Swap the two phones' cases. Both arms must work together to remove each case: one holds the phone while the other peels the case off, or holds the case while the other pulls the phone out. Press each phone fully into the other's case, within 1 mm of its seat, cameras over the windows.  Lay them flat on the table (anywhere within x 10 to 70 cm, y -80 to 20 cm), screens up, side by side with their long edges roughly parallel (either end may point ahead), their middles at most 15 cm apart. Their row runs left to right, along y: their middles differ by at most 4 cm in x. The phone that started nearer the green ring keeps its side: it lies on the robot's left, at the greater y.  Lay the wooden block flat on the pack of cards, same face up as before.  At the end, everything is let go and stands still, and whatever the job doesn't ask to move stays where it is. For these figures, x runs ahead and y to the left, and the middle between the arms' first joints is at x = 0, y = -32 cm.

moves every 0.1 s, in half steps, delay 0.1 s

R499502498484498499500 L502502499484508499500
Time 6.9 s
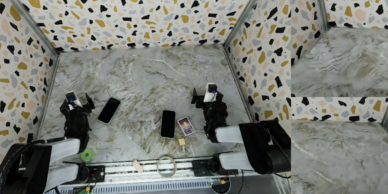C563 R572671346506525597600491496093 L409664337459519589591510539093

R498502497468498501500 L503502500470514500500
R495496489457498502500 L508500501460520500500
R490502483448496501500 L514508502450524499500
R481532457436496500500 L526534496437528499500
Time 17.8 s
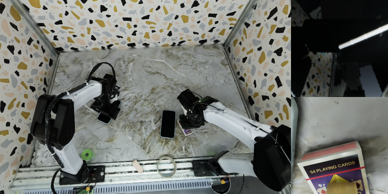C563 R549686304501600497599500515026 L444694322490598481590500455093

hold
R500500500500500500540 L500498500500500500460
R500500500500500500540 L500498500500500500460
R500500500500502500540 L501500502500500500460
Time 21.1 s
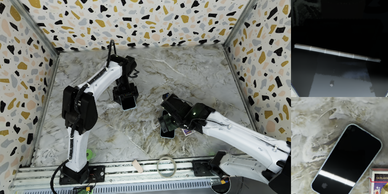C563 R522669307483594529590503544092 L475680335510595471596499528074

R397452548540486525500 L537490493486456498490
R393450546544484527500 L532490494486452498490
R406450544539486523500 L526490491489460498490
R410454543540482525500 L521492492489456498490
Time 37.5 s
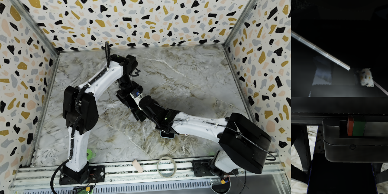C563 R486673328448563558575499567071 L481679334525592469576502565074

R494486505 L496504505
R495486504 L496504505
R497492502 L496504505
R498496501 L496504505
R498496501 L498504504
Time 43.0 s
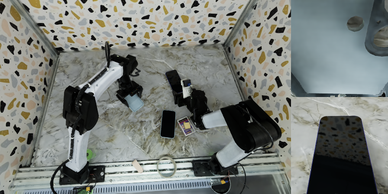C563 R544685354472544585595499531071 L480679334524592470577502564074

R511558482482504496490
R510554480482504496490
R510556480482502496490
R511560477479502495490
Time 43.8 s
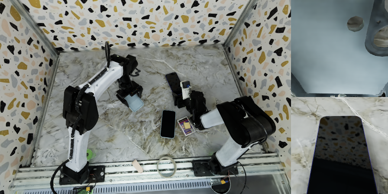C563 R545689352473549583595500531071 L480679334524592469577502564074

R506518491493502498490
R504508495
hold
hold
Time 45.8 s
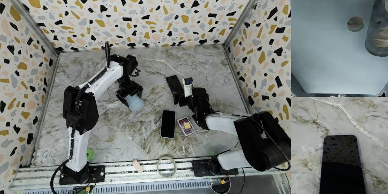C563 R543676351476552582596502527092 L480679334524592469577502564074

R484512420433520490500
R486512406432522488500
R486502399435524488500
R498504420450520489500
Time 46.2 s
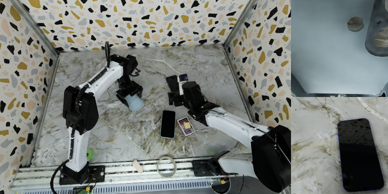C563 R536673341482573566598507520092 L480679334524592469577502564074

R501500417453520490500
R499496411452520488500
R493486426463516490500
R488480422461516491500
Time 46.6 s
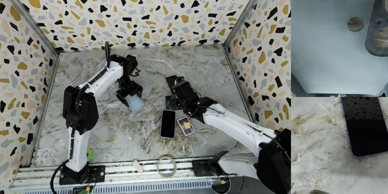C563 R533671331487585551599508512092 L480679334524592469577502564074

R492486414453520490500
R496490431460516490500
R495492429457516489500
R500498426455516489500
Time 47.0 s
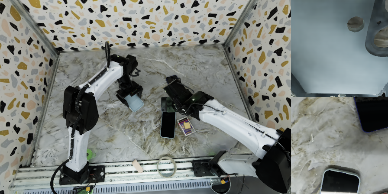C563 R530668324492592537600507503092 L480679334524592469577502564074

R496496434460512490500
R496494436459514491500
R500494438457514492500
R500494446460512492500
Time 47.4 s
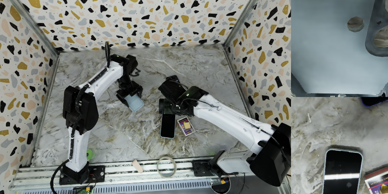C563 R527666318496598520600505494092 L480679334524592469577502564074

R500496446457512492500
R501498447454512491500
R503498453460510492500
R509504461470506492500
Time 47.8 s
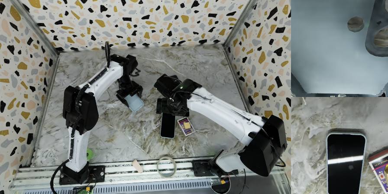C563 R524666315497600506599504488092 L480679334524592469577502564074

R511506465480502493500
R511510475485500493500
R512514479488500494500
R512514479490500493500
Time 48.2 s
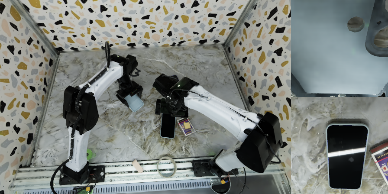C563 R524667313497600501599503487092 L480679334524592469577502564074

R513512481490500493500
R511510482490500493500
R511508482490500493500
R510508483490500493500
R510508483491500494500
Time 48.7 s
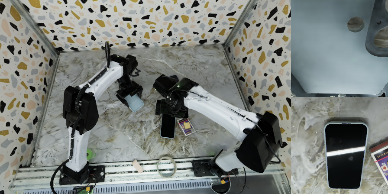C563 R524668312498600500599502486092 L480679334524592469577502564074

R509506486491498494500
R509502486494498495500
R507502490495498496500
R505500494
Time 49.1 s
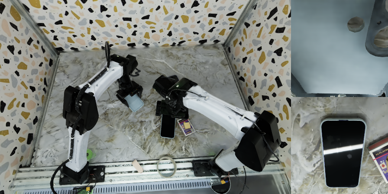C563 R525668311500600497599500486092 L480679334524592469577502564074

hold
hold
hold
hold
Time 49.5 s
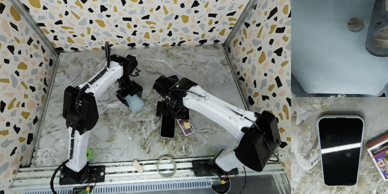C563 R526668311500600496599499486092 L480679334524592470577502564074

R498526484491500501500
R495550469482500503500
R493552470482500503500
R487554472480500507500
R482550476483502510500
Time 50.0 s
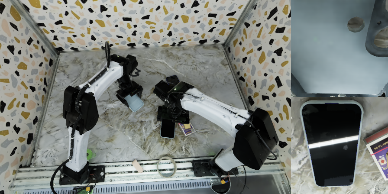C563 R527676305502599486599496486092 L480679334524592470577502564074

R481552474481502509500
R484536485489500508500
R482530493493500508500
R485526496498500507500
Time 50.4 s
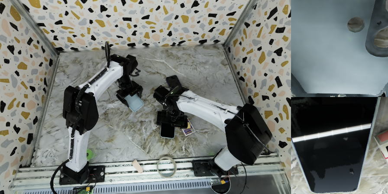C563 R526683302500597477599497486092 L480679334524592470577502564074

R489524498
R490526500
R490522503
R490522503
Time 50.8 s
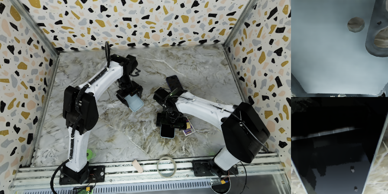C563 R526686301499597476599497486092 L480679334524592470577502564074

R490522503
R490520503
R491522504
R492518503
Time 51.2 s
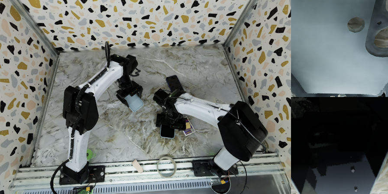C563 R526689301499597476599497486092 L480679334524592470577502564074

R492512503
R492506503
R492504503
R493502500
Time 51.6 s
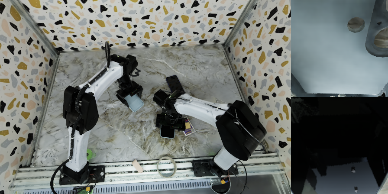C563 R526690301499597477599498486092 L480679334524592470577502564074

R493502500
R494502499
R497502500
hold
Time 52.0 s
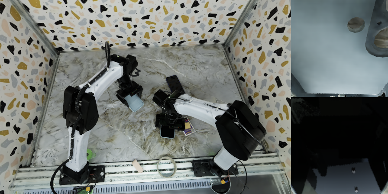C563 R525691301498597477599499486092 L480679334524592470577502564074

hold
R500500500500500500460
R500500500500500500460
R502500499500500500460
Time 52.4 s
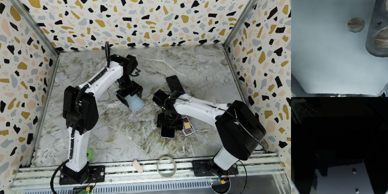C563 R525691301498597477599499486074 L480679334524592470577502564074

R503500500500500500460
R502500499500500500460
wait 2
R502486499
R502470499
R505442506498504501490
R508414514497506500490
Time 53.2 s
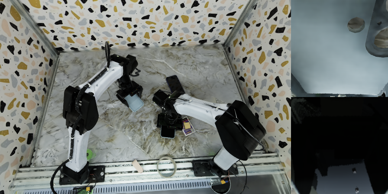C563 R525690301499597476599498486074 L480679334524592470577502564074

R501412519500506503490
R509422543500514507490
R524440557495522506490
R531448569492526506490
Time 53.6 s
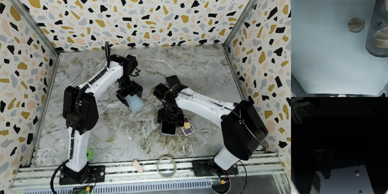C563 R527681306496597475598499479074 L480679334524592470577502564074

R529462578492524506490
R527474574491520504490
R530478575491518504490
R519478553494512505490
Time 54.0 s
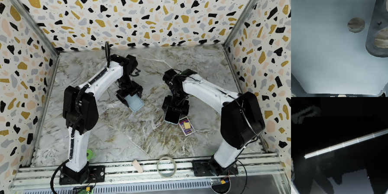C563 R532679320490596472594499465074 L480679334524592470577502564074

R520476555494514505490 L500500500500504500490
R522476558492516506490 L500500500501506502490
R523478572490522507490 L499502498501508502490
R524480564488532507490 L504506492505522504490
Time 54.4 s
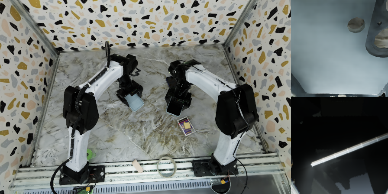C563 R536678333485594470589500454074 L481679335524593470578500563074

R520480545484538509490 L509508486506536505490
R507478517486528508490 L532516472510546507490
R498478501489518505490 L548520460510550507490
R495478496494510505490 L557526453510550507490
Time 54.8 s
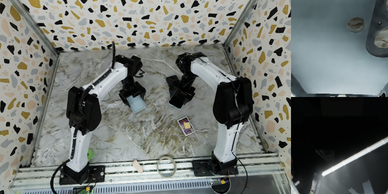C563 R539678337479593468583499444074 L486680332516594470588499547074

R494478499497506502490 L560532454512546506490
R496480501 L547532466511536505490
R497480502 L540534473511534505490
R497484502 L532534476509532506490
